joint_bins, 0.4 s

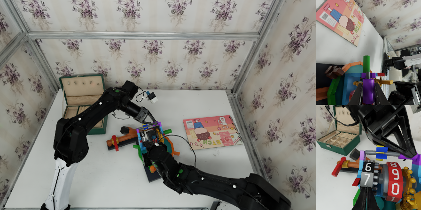R joints 55 76 33 18 24 15, 271 -27 157, 81 46 -37, 47 -88 -6, 0. L joints -28 133 122 -61 61 10, 371 -58 174, -27 -84 -46, -61 -22 76, 16. Camera -113 -62 867, 65 -1 -76, 0 -100 2

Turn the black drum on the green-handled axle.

126 129 139 112 125 129 0 128 128 128 128 128 128 0
